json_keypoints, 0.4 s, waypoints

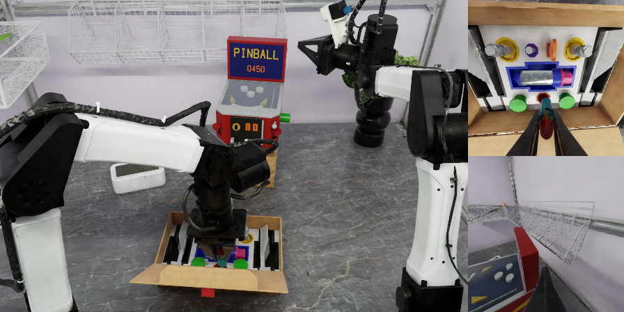R 548 -177 338, 63 78 2, 77 -63 3, 0. L 159 27 77, 3 -6 -100, -14 -99 6, 16. Camera -357 22 678, 81 -3 -58, -4 -100 0
{"right": {"points": [472.5, -269.9, 335.6, 540.5, -170.6, 337.8, 556.0, -183.2, 338.4]}, "left": {"points": [156.0, 34.9, 196.8, 156.9, 9.3, 78.1, 161.9, 45.3, 76.0]}}

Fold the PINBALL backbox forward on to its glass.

{"right": {"points": [479.1, -273.5, 322.6, 547.3, -174.3, 322.4, 562.8, -186.9, 322.6]}, "left": {"points": [152.6, 38.7, 195.5, 154.3, 23.6, 76.0, 157.0, 44.2, 75.3]}}
